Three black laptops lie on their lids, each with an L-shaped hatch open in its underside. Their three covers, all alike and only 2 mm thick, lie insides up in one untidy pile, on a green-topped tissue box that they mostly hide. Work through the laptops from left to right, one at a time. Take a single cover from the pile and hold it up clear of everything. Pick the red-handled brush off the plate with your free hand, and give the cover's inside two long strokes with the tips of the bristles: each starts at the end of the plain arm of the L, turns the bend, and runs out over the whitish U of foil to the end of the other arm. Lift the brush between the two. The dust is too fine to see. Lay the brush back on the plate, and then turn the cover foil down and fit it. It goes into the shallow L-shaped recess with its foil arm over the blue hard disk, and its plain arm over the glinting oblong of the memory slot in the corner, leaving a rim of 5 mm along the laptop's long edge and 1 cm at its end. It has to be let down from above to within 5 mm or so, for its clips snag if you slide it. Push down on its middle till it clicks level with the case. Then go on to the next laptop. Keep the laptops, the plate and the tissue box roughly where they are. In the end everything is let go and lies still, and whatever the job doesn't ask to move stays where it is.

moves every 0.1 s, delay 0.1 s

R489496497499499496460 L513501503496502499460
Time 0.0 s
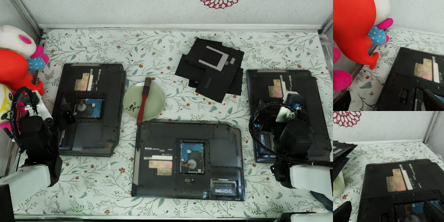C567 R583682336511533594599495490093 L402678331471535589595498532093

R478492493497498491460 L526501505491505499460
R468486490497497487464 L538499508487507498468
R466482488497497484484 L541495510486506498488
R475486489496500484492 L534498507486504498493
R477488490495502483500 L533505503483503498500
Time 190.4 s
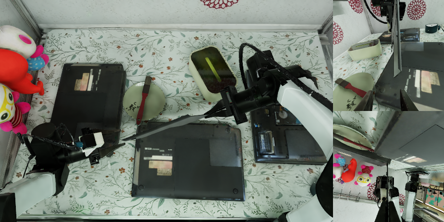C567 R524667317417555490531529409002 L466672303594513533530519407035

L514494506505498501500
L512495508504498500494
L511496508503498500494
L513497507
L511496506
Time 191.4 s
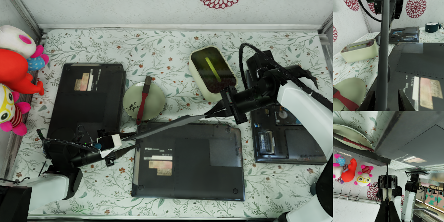C567 R524667317417555490531529409002 L476674303593515533530519406029

L505492506504501499484
L503491506505500499492
L503490506505501500500
L503491505505501500500
L503491505504501500500
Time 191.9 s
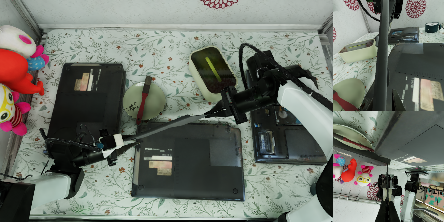C567 R524667317417555490531529409002 L476674304593514533530519406014

L503494503504501500485
L502496501503500500485
L501497501
L500497500
L500498500
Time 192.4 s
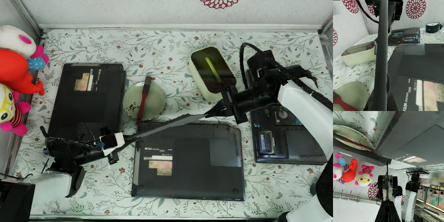C567 R524667318417555490530529409002 L477673305594514533529522407002

L500498500
L500498500
L500498500
L500498500
L500498500
L499498500
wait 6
R500500500500500499514
R500500500500500499513
R500500501500500500510
L501503499
L501506498
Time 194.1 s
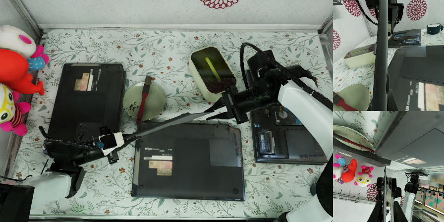C567 R524667318418556490531530410014 L477671305594512533530524408002

L501506499
R499499500499501501516 L500506499
R499498500499501501516 L500506499
R499499500499501501508 L500505499
L500505499
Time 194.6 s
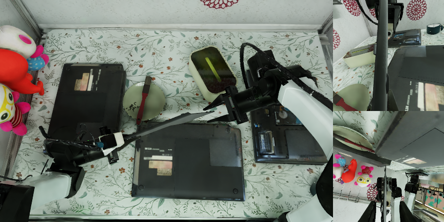C567 R524667318418556490531530410030 L477671305594512533530523407002

L500503499
hold
R508493501
R518486502
R525480502
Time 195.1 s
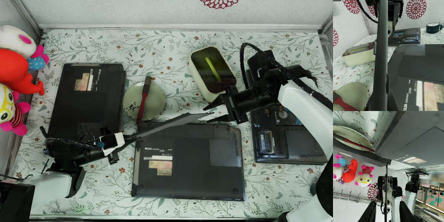C567 R525667318417555490530529409030 L477672305594513533530522407002

R529477504
R530484500501501496470 L510499499496499497498
R531492495501503492470 L519499499491498495498
R538498493502505486489 L529498500486495491498
R545497494505507482500 L532496503483491489498
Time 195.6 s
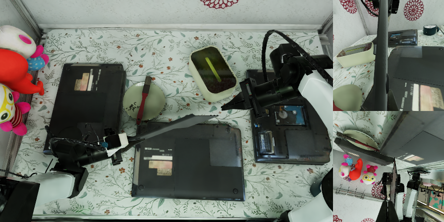C567 R536660320418557496526531409000 L482673303595513530527517405002

R538498494505506484500 L522494506486490491498
R539500494504507483500 L522491509486488490498
R542503494504507482500 L524490510485486488498
R537505495503506484500 L521492510486488489498
R541503496503507482500 L524490511486487488498
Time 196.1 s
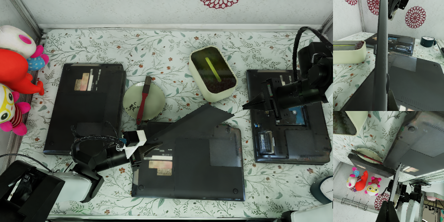C567 R551657320429570510521534408000 L494675300594512531532494405002

R543503496504508481500 L526485514486486487498
R538503496503507483500 L522484515489487488498
R542502496504508482500 L525485512487487487498
R545502496504508481500 L525486513485486486498
R539503496503507483500 L521487515488487488498
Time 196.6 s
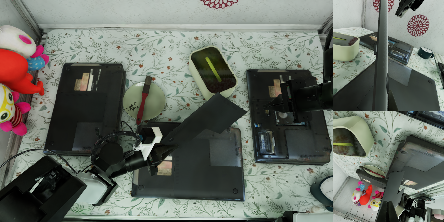C567 R565656320443580521516537408000 L505676300593510536537473411002

R543502496503507482500 L524486512487488487498
R545502497504508481500 L526486513485486486498
R539502498503506483500 L521487513487487487498
R539501498504506483500 L526488511485487486498
R538500500504506483500 L528489511482486486498
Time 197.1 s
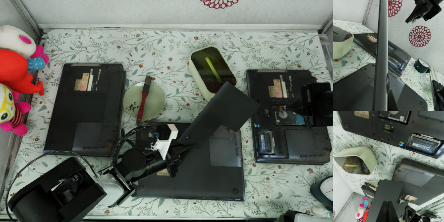C567 R579655318460586531512538408000 L517675299591508541539454420002

R530501501504504486500 L534489512480485484498
R522501501502503489500 L537491509478486484498
R513502502501500492500 L536495511476485484498
R510502502501500494500 L535497512475484485498
R509502502501499495500 L535496511475484485498
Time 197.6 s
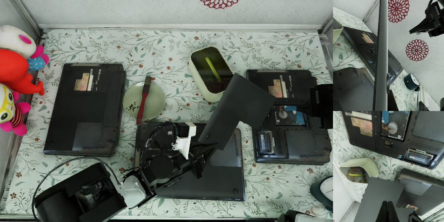C567 R586654318469589535511539409000 L534674298588505548537431438002

R508502502501499495500 L534497510475485485498
R507502501501500496500 L534498510475485485498
R505501501500500497500 L534500510474485486498
R503501500 L535501509474485486498
L535501508474485486498
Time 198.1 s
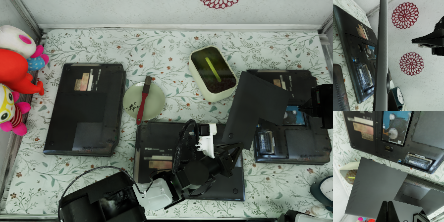C567 R588655319473590535513540409000 L551673298583506555530411464002

L535503508474485486498
L534504507474486486498
L534505507474486487498
L534505506475486487498
L534505506475486487498
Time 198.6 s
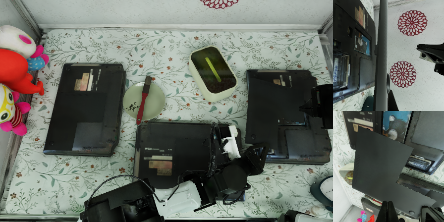C567 R588655318473590535514539409000 L569673297578510562516401495002

L530506505477487488498
L521507505481488491498
L514510506484489493498
L511511506487490495498
L510511506489491495498
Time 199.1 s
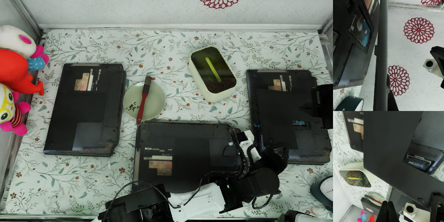C567 R588655318473590535514539409000 L581674296574516565504402519002

L508509505492492496498
L504509504494493496498
L500508505497494497498
L499507505498494497498
L499506505499494497498
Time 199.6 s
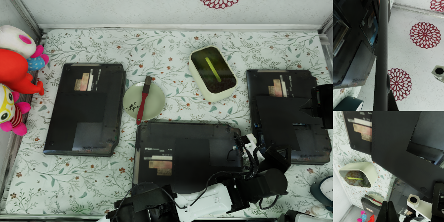C567 R588655318473590535514539409000 L585679296573520566501404528002

L499505505499494497498
L500502505500495496498
L500497505500495496498
L500494504501495496498
L500491505501495495498
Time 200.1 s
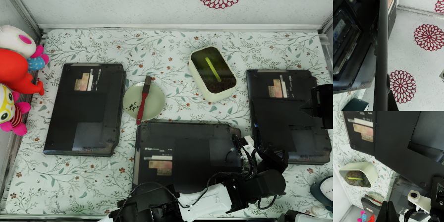C567 R588655318473590535514539409000 L584683296572522566502405530002

L500492504501495495498
L500492505501495496498
L500492505501495496498
L500493504501496496498
L499495503501497497498
L499498502
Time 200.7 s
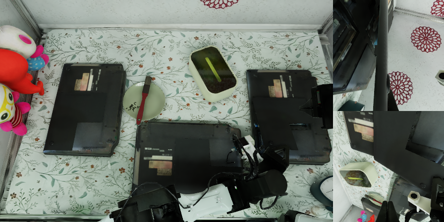C567 R588655319473590535514540409000 L584681297570519568498404529002

L500499501
hold
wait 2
L502501497500501499498
L504501496501502498498
L505504495501503498498
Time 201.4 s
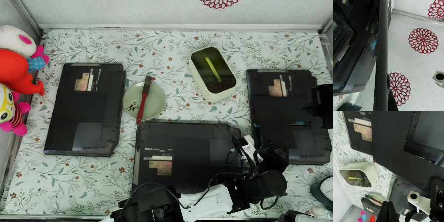C567 R588655319473590535514540409000 L584681297569518570496404528002

L504507495501503498498
L503508496
L502509497
L502510497500502500509
L501511497
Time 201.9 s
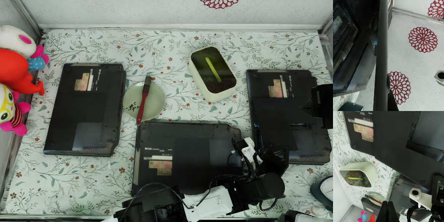C567 R588655319473590535513539409000 L585683296570515569494404528002

L501509498500502502514
L501506498500502501513
L501504498500502501522
L501504499500502502515
L500505499500502502523
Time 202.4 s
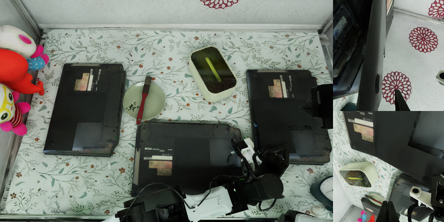C567 R588655319473590535513539409000 L586685296571515569493404528025

L501505499500502502516
L500505500500502502523
L500505500500502502515
L500504501500501502523
L500504500500501502515
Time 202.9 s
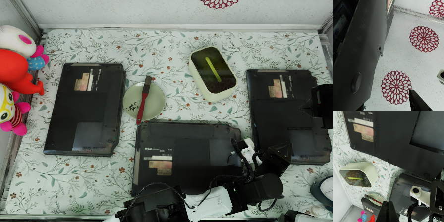C567 R588655319473590535513539409000 L586685296571515569494404528062

L500504501500500502518
L500504501500500502510
L499504501500500502506
L500502501
L499501498
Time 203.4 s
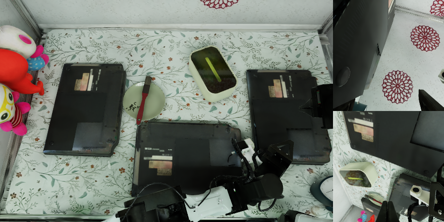C567 R588655319473590535513539409000 L586686296572515568494404528082

L498500494
L498499488
L497498485
L494493482
L491486483
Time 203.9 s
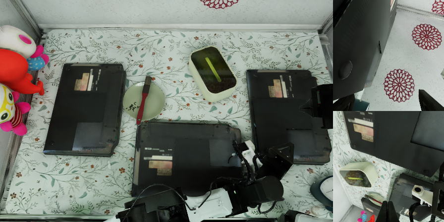C567 R588655319473590535513539409000 L586687293572517567496404528083

L489475489
L489461494501497497500
L491460499501497495500
L492467501501497496500
L493479502500497497500
